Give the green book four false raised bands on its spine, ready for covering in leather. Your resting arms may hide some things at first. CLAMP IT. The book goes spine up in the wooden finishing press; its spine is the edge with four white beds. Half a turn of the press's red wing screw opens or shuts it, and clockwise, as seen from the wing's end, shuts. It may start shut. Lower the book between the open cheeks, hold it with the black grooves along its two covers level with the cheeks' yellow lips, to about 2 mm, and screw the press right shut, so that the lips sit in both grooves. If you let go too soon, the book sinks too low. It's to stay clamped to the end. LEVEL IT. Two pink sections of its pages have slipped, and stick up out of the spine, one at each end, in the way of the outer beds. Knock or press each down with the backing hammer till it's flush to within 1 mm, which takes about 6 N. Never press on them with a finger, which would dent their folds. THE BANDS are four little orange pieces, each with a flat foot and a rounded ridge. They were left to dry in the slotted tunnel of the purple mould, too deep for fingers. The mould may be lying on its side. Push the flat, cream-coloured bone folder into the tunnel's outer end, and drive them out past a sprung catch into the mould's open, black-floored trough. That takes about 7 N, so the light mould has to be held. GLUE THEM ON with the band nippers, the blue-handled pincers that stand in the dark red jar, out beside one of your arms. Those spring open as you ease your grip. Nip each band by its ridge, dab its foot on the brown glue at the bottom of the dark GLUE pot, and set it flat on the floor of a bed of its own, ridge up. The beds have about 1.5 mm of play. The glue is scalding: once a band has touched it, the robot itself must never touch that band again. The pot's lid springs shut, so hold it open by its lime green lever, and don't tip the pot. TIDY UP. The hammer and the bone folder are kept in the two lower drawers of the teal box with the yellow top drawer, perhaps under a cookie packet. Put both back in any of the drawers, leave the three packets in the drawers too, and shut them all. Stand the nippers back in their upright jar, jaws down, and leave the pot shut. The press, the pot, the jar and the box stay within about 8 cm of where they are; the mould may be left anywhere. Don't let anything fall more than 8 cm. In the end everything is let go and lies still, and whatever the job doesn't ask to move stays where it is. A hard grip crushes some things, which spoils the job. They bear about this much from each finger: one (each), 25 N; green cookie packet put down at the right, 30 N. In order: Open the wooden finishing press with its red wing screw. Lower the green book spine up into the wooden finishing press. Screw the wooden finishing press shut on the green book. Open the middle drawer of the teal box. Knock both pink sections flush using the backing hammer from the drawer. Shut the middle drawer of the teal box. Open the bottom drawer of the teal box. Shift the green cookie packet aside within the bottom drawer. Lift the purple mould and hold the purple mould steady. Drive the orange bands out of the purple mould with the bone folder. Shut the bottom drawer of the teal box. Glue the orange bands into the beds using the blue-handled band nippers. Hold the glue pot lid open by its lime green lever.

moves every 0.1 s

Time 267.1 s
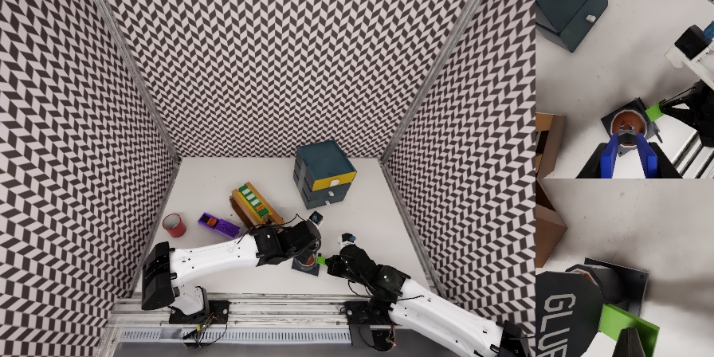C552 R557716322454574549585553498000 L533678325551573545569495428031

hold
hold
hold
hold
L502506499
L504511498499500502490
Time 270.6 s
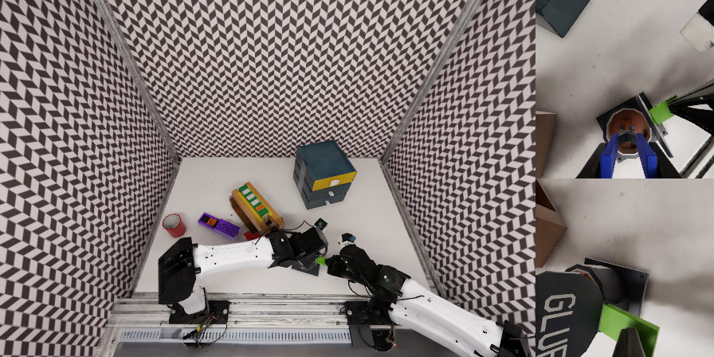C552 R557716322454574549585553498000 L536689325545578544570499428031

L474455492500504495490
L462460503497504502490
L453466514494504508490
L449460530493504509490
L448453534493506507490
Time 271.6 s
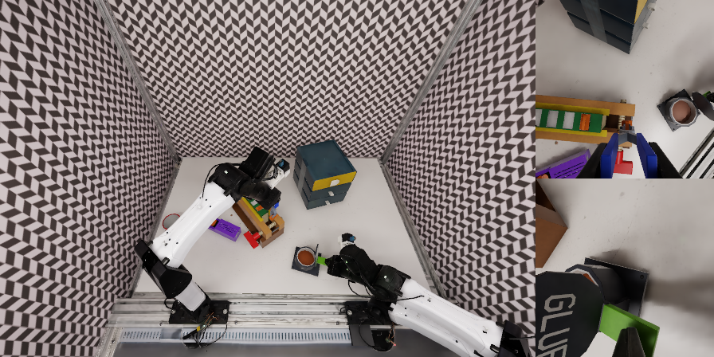C552 R557716322454574549585553498000 L504653356546582535566496425031

L467466538499521493490
L461494541496514494490
L458517542492509496490
L467534528487506498490
L481533519488505498490
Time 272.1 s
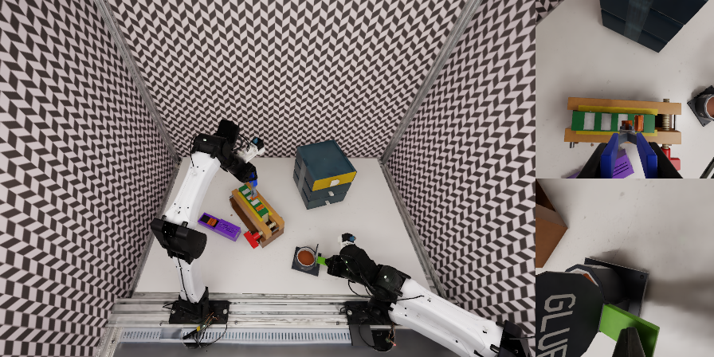C552 R557716322454574549585553498000 L485658379547584527564488424031

L497522506491506497490
L505511498494506496490
L506499495497505495490
L505493494499504495490
L505490493499504495490
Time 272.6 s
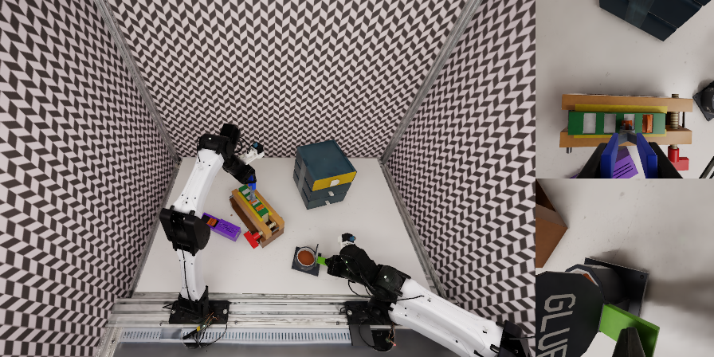C552 R557716322454574549585553498000 L485666382547586519562483424031

L504489492499503495490
L504489492499503495490
L504491492499503495490
L504491493500503496490
L502493495500502497490
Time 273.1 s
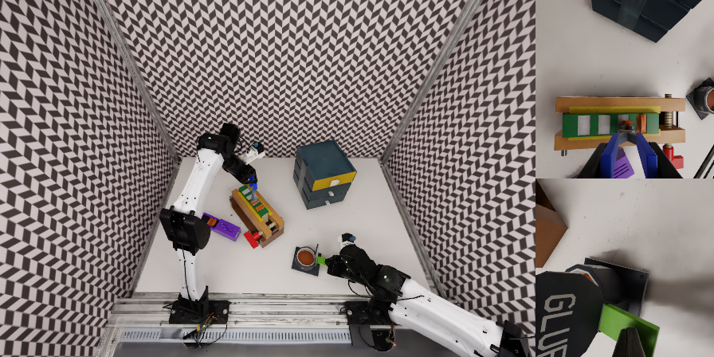C552 R557716322454574549585553498000 L486665380550585517560481422031

L501494497
L500495498
L499497500
L498497500
L498498500
L498498500
L499498500
L499498500
L499498500
L499498500
L499498500
hold
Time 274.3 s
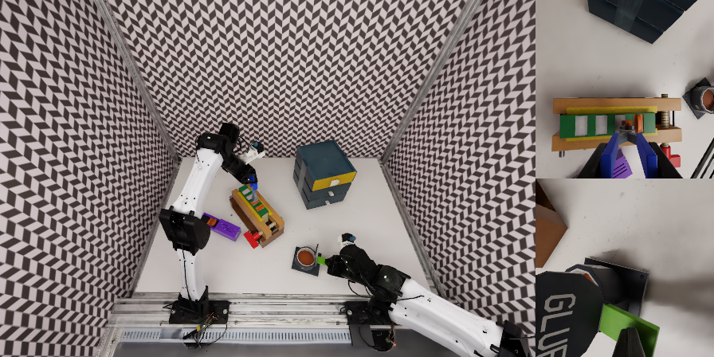C552 R557716322454574549585553498000 L486664380551584517559480422031

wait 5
L500504502
L500507503499500501490
L500510504
L500512504498500501490
L500514505497499501490
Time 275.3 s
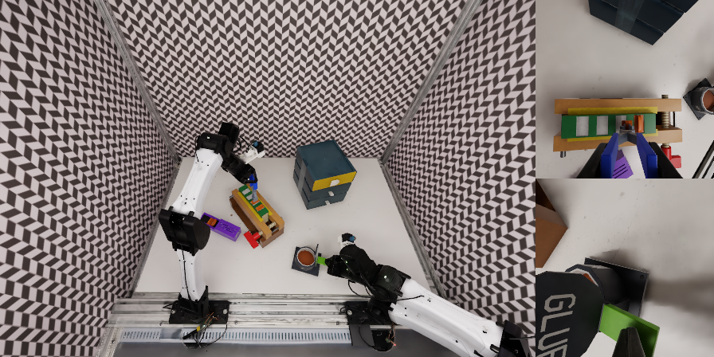C552 R557716322454574549585553498000 L486663380552584517559480422031

L500517505496499501490
L500519505495499502490
L500520504495499502490
L500519504495500502490
L500519504495499502490
L500518504495499502490
L500518504495500502490
L500518504495500502490
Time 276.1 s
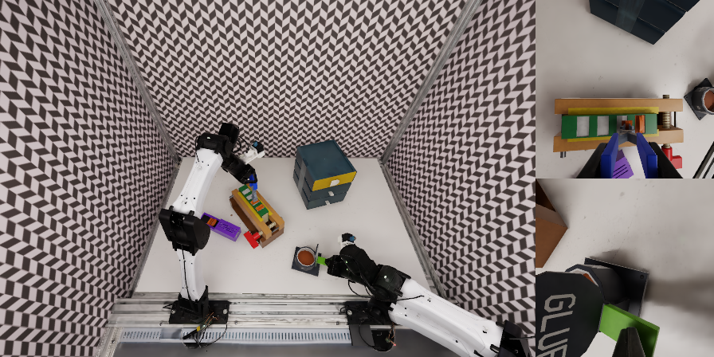C552 R557716322454574549585553498000 L486665381551584517559480422031

L500517504496500501490
L500511502497500501490
L500505501
L500504500
L500504500
L500504500
L500504500
L500504500
L500504500
L500504500
L498501513506499502490
L497499525512499503490
